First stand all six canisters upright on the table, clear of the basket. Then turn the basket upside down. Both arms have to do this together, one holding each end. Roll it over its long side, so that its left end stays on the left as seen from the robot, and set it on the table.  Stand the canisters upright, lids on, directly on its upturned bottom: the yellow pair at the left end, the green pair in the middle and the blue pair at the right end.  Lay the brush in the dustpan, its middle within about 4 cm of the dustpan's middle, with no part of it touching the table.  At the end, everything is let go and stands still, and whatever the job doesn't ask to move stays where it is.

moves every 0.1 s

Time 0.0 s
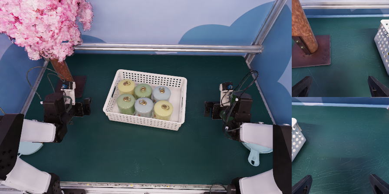C553 R578669369498555584600501501094 L425669376509546589600498491094

R492500492495498499500
R485499483490497498500
R470488474485493495500
R459476469482490493500
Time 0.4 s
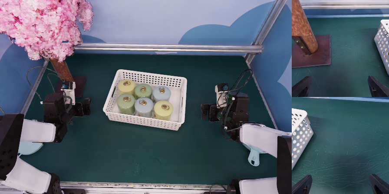C553 R570666365494561579600500508094 L425669376509546589600498491094

R451467467480489492500
R449469461477489491500
R447477460474489490500
R446482462472489488500
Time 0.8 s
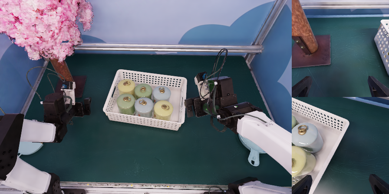C553 R548651359484572568596496527094 L425669376509546589600498491094

R444486471472489488500
R442491478472490487500
R442496485472490487500
R442498489473490487500
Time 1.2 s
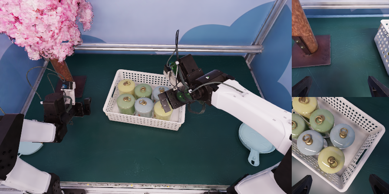C553 R524643358481587546590496544094 L425669376509546589600498491094

R440498495475489488500
R437497498476488489500
R447513498480490491500
R459530496484492493500
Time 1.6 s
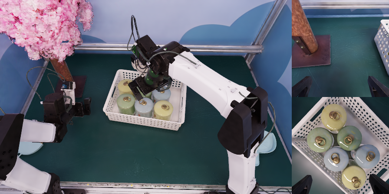C553 R500642366481593530583499555094 L425669376509546589600498491094

R486542487487495493500
R499540487490498494500
R503524490494499497500
R501512494497499498500
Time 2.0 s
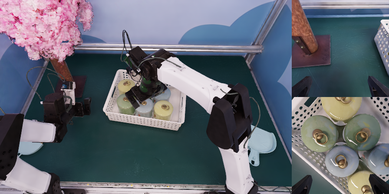C553 R498653363486597521582500557094 L425669376509546589600498491094

R499504496
R499503496
R500503495
R500503495
R501503495
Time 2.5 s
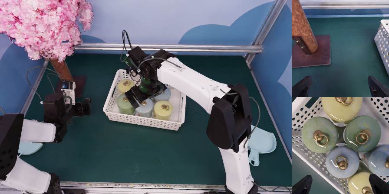C553 R498653363485597521582500557094 L425669376509546589600498491094

R501503495
R501503496
R501503498
R501502499
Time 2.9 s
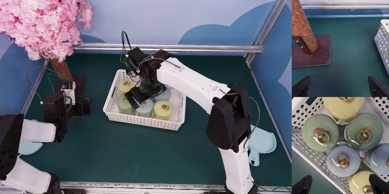C553 R498653362486597520582500558094 L425669376509546589600498491094

R500502500
hold
hold
hold
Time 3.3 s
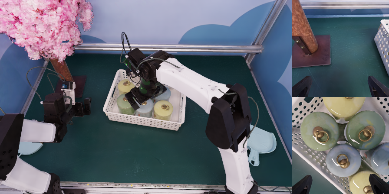C553 R498654362487597519582500558094 L425669376509546589600498491094

hold
R500498501
R500498501
R500498501
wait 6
R498498510
R497498518501501501500
R496508518
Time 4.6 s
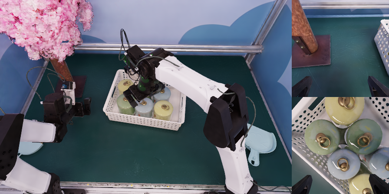C553 R496652365484596521581500558094 L425669376509546589600498491094

R500522511500501500500
R503531504
R502535502
R500532502
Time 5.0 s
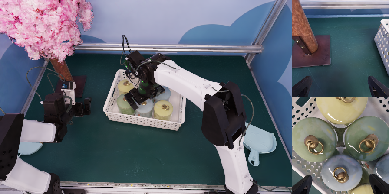C553 R497661366486597520581500558094 L425669376509546589600498491094

R499530504
R499530503
R500530503500500501500
R501521502
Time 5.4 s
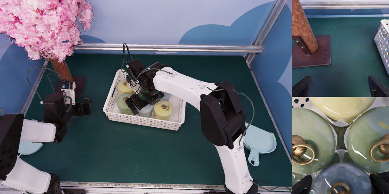C553 R497668366485597520581500558094 L425669376509546589600498491094

R501514501499500500500
R502508501499500499491
R503507500498501499491
R504505499498501499460
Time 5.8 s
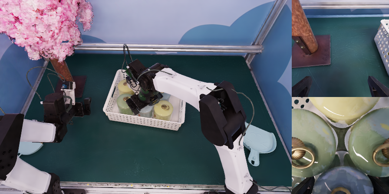C553 R496669366484597520581501559083 L425669376509546589600498491094

R504503500499501499460
R504504498498501498460 L500502499
R505504496498501497460 L500503499499500500500
R506478496498501497460 L500495498497500500500
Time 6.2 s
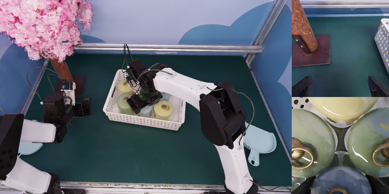C553 R497669366485597520581501558080 L425670376509547588600498491094

R507452495 L500486498497500500500
R505423497500501500490 L503471498497500501500
R503404499503501502490 L506455501498500501500
R503413479503505502490 L523457500494501503500
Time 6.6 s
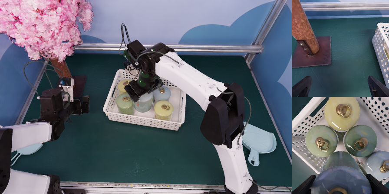C553 R495645368482596523581501558080 L426661375508548587600499491094

R505431458501508500490 L539468495489503504500
R525468429497518498490 L554484489483505505500
R539480410497527500490 L556493485480504506500
R578482447501533502490 L556492484480503506500
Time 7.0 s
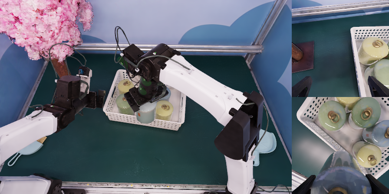C553 R501639344489598517587501549080 L447652373516557580598502479094

R604478498506536505490 L556491486480502507500
R620484545509537505490 L556494486480502507500
R625496558508535502490 L555494485480502507500
R619502551506527500490 L554494483480502508500
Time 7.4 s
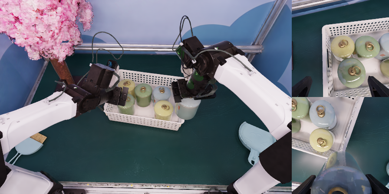C553 R543636352497597523600502507080 L470648370519571568595503470094

R614502546506521500490 L555492483480502508500
R612499543506518500490 L555491483480503508500
R613498544505517499490 L554492482480503508500
R613501549505517498490 L553494481480503509500
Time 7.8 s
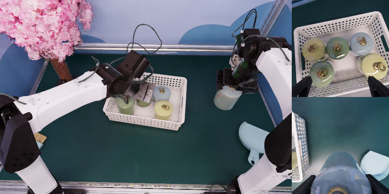C553 R583638363504597524598501478080 L493642367520582554593503462094

R612500554506517498490 L553497480479504509500
R587517546508512497490 L552506483481504507500
R563533537508508497490 L549515484483504506500
R529551521506502498490 L529534487487502505500
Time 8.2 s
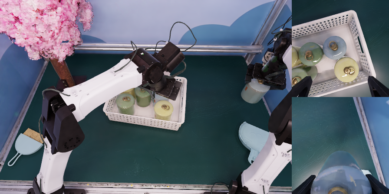C553 R613648373510596525592500461080 L515643365520588542590501456094

R508562514504499499490 L514548490492500503500
R501550511504499499490 L497548490494499504500
R502531511505499499490 L495538495497499502500
R504515514507500498490 L501511500
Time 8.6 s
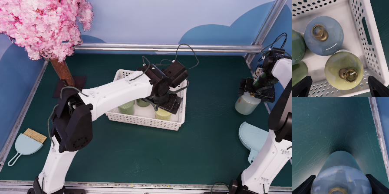C553 R613666373508597521592501462080 L514660361513593534589504455094

R503510512506500498490 L504497502502499496500
R501510506503500499490 L504490502502499496500
R500510502500500500490 L502490501501499497500
R499509500 L500491499
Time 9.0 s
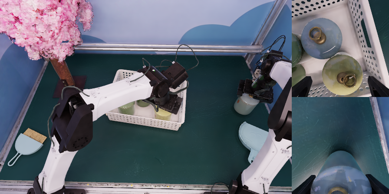C553 R613669374509597522592501462080 L516661362515592535589503455094

R499507499499500500490 L499491499
R499504499 L499491499
R499502501 L499491499
L499492499
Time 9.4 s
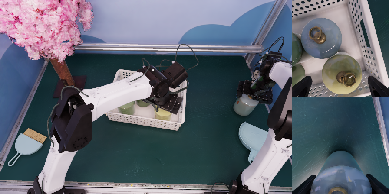C553 R613670373508597522592501462080 L516660362515592535590502456094

L499493499
L499496500
hold
hold
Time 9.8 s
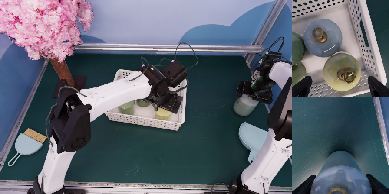C553 R613670373508597522592501462080 L515658361516592535590502456094

hold
hold
hold
hold
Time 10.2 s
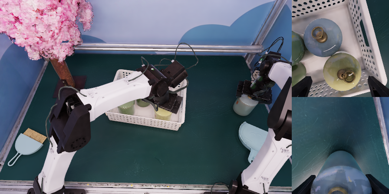C553 R613670374508597522592501462080 L515658361516592535590501456094

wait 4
R500505500 L505508503501503499500
R500510500 L510514506501506499500
R500510499 L509526506501506499500
R500510498 L505538505500504500500
R500509497499500501515 L500549501499503502500
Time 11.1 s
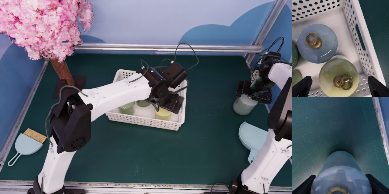C553 R613670374509597524593501462080 L517662363520591536588500453094

R499509497498500501515 L499550500498502503500
R499510496498500501513 L500538501499502503500
R499507495 L500528501499501503500
R499496493496500501500 L499523500498501503491
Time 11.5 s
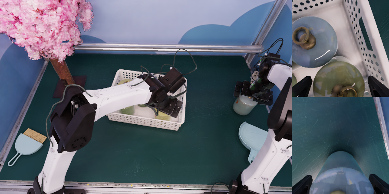C553 R613672374509597524593501462093 L518667363520591537588499452092

R498484492495500501500 L497521498498501504491
R499465493496500501500 L497520498497501504460
R499449495497500501500 L497518498497501504460
R497440495 L496518498497501504460
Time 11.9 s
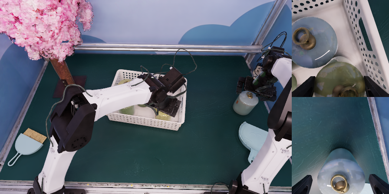C553 R613663375508597523593501462093 L518667363521591537588499452080

R494437493498500501500 L496519497497501504460
R473448493499494501500 L497502498498501503460
R454459493499488501500 L498485499499501502490
R433474492499481501500 L498466499
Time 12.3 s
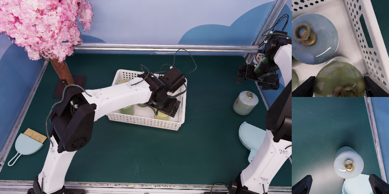C553 R605650377507597524595501470093 L517665362519592535588500452080

R424478495501478501500 L500448502
R423482496503477501500 L501440503
R423487495503477501500 L499443501501501500490
R424490496503477501500 L491455492501503501490
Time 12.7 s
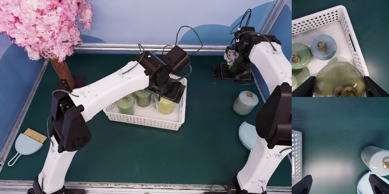C553 R579647378500597526600501495093 L519642363524589539588497452080

R425490498503477501500 L485468485500505502490
R425489500504477501500 L469489467499511503490
R425488501504478501500 L457490453501516501490
R425488504504477501500 L448489443503520498490
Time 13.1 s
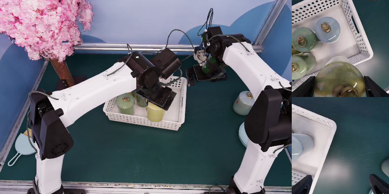C553 R553645379493596528598501521093 L506642351520593531583501444080

R425491506503477501500 L453483446506521495490
R425496505502477501500 L462489451507522493490
R425497504502477501500 L465500452506522494490
R439511503502481501500 L471517451505523496490
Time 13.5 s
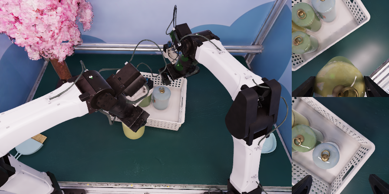C553 R526644382484594530589501545093 L487640333528592528571500429080

R453525504502485501500 L477527451505523496490
R478534501499491500500 L490535465505518496490
R494537501498496499500 L502539478505514495490
R502525502 L511541494505509494490
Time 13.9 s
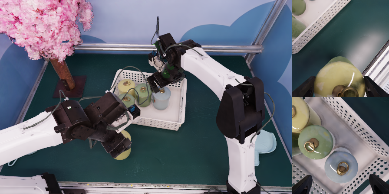C553 R518654381482595526584501554093 L477653320531592523559501419080

R501511503 L515542503505505494490
R500501505 L515530506505504494490
R501500504 L516520507505503493490
R502501502 L516513507505503494490
